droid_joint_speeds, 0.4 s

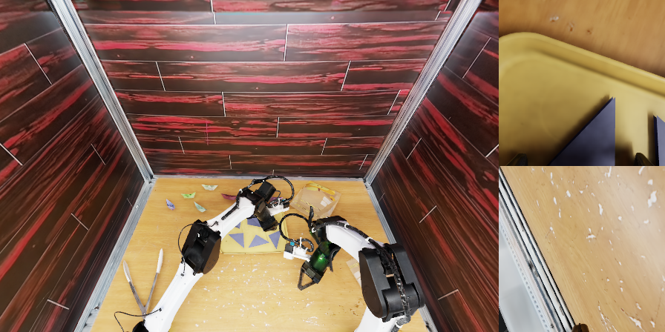R joints 12 104 64 -79 -37 -46, 180 -156 82, -52 50 -69, 53 -44 -72, 0. L joints -36 150 134 -53 13 28, 452 -64 18, 14 -38 -91, -91 -41 3, 62. Camera -57 -1 888, 70 4 -71, 4 -100 -1

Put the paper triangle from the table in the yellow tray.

[0.00, 0.00, 0.00, 0.00, 0.00, 0.00, 1.00, 0.01, -0.40, -0.31, 0.20, -0.03, 0.16, 0.30]
